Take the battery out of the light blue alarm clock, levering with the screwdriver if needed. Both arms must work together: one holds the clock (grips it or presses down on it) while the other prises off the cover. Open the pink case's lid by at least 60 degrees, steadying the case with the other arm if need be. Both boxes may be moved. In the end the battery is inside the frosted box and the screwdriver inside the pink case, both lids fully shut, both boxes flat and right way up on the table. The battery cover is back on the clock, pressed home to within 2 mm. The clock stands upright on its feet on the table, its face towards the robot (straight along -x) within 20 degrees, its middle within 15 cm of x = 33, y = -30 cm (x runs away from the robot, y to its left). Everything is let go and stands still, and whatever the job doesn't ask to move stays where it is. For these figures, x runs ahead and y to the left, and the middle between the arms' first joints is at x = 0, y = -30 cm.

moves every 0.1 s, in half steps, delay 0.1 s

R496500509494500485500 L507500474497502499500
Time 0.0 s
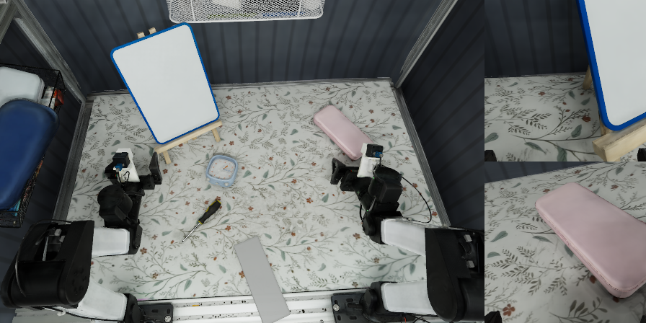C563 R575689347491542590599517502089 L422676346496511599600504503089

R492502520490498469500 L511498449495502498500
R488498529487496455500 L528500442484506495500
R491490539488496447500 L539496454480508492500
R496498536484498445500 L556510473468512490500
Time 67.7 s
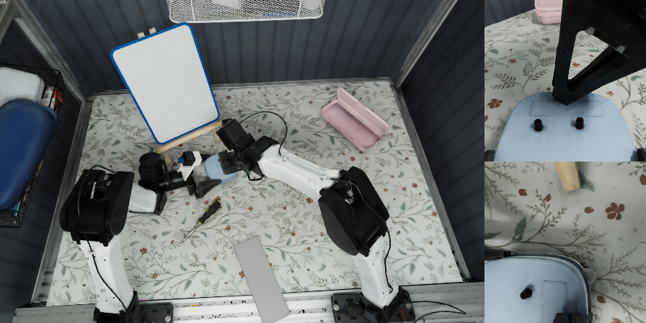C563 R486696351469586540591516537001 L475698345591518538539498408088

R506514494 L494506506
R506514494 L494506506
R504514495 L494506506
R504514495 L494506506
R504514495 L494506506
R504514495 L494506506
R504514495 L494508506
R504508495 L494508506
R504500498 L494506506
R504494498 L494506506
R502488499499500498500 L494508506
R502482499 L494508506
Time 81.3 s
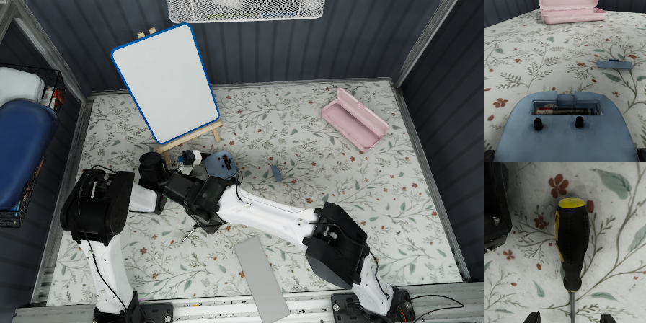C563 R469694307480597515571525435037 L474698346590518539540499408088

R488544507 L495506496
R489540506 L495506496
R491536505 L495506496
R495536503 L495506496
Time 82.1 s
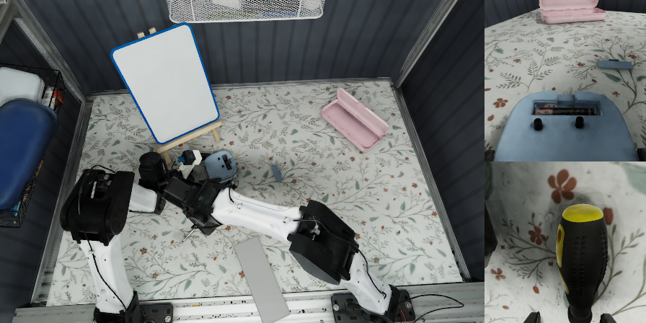C563 R466702308479597516571526435037 L474698346590519539540499408088

R500528500 L495506496
R503522501 L495506496
R504516500 L495506496
R504514500 L495506496
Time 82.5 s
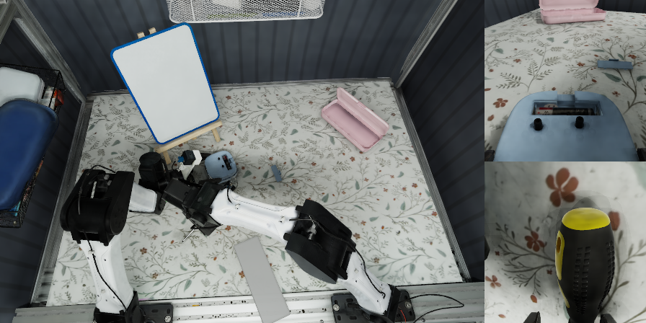C563 R465704308479597516571526435037 L474698346590519539540499408088

R506514499 L495506496
R506514499 L495506496
R506512499 L495506496
R503506501500500500463 L495506496
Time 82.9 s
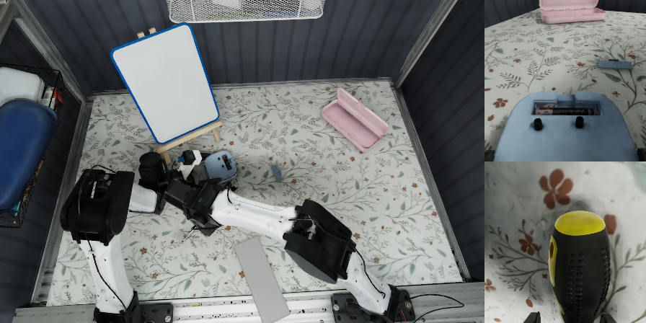C563 R466705308480597516571526435037 L474698346590518539540499408088

R502504499500500500463 L495506496
R501502502500500500484 L495506496
R503502501500500500485 L495506496
R503502501500500500485 L495506496
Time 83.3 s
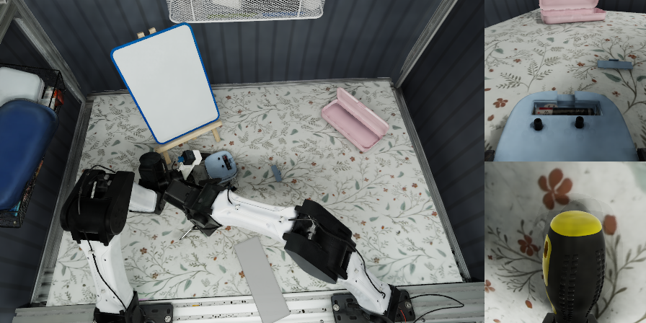C563 R465705308479596516571526435016 L474698346590518539540499408088

L495506496
L495506496
R503502501 L495506496
L495506496
R503502501 L495506496
R504502498 L495506496
R502502499 L495506496
R504502498 L495506496
R503502501 L495506496
R504502500 L495506496
R508474503500496500490 L495506496
R513444507500494500490 L495506496
R514434506500492500490 L495506496
R526412516500482504490 L495506496
R536390529502474508490 L495506496
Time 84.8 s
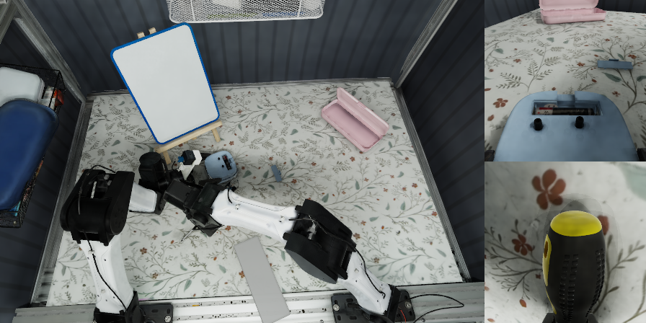C563 R468705307482597513574522437016 L474698346590519539540499408088

R532386535504474512490 L495506496
R538384539506468515490 L495506496
R543392534503460514490 L495506496
R542406528502460512490 L495506496
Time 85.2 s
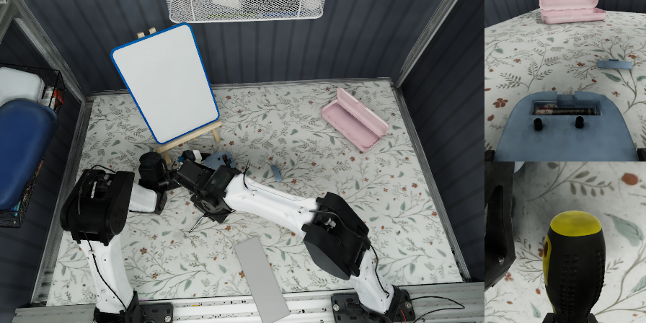C563 R473694314476597510580525446016 L474698346590518539540499408088

R549408528502458512490 L502492495
R552404529503454514490 L505478493
R545406526503456514490 L507472492
R546396528507454517490 L520468487498504501490
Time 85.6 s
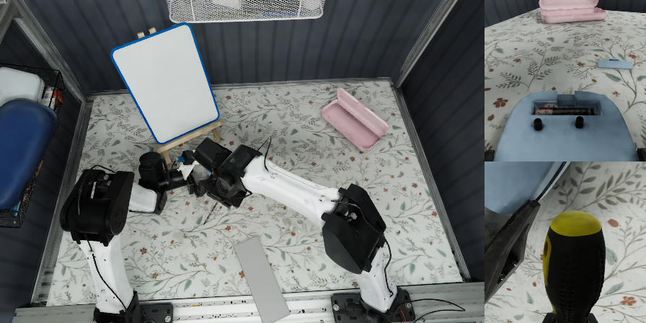C563 R483688320473596502588526459016 L474698346590520540541499409088

R545390530508452519490 L538464482499508498490
R537392523508456519490 L542464480501510497490
R541392526511452521490 L558464474503514496490
R542394523514448522490 L571466467502518495490
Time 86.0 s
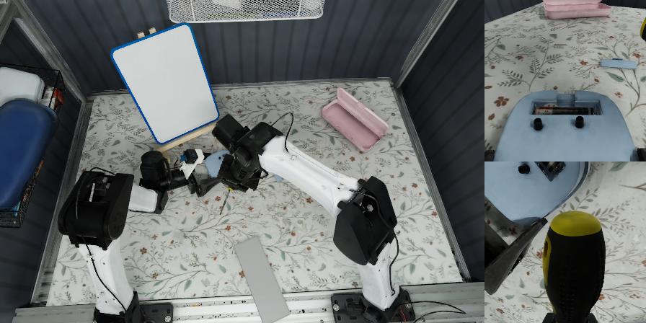C563 R490679326468595496592531478016 L477698346589523540542498409088

R533406514520446525490 L571468467503520494490
R524412512528448528490 L563472469503518494490
R509424504535450531490 L544476477503514492490
R499434503538452534490 L531482481503512492490
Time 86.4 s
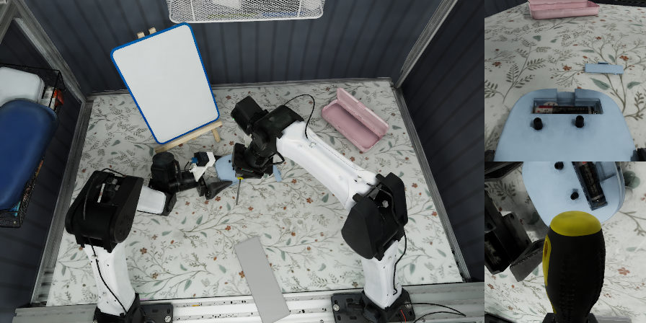C563 R496675329462592495592538497016 L483698344590523537539499408088

R489438506543452538490 L526488484503512492490
R484440513546454539490 L523494483503512492490
R483436520549456542490 L523502483501512493490
R482432525550458544490 L521508484502512495490
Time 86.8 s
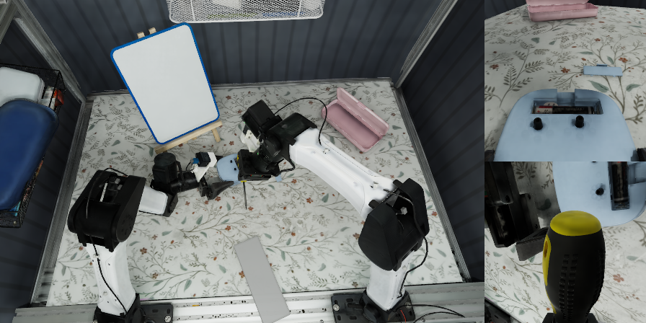C563 R497675327452588497586547521016 L484698344590522537538499408088

R482430525552456543490 L520508483500512496490
R481428524553456544490 L519506481500510496490
R480428522553456544490 L518506479499510498490
R481428519553456544490 L517506480499510498490
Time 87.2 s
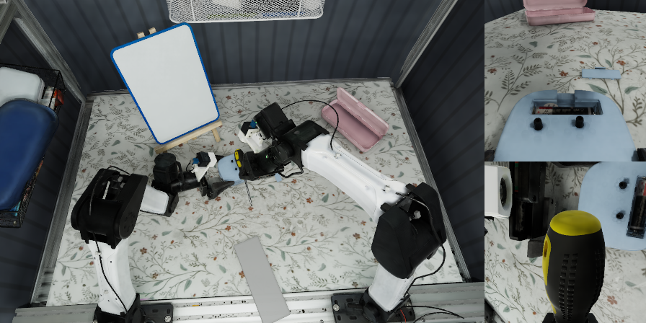C563 R497675329441580501573553544016 L484698344591520536537499407088

R479426520553454544490 L517508480497510499490
R479424520553454544490 L517506480497510499490
R481424519553454544490 L517506480497508499490
R482424514553454544490 L517506480497508499490
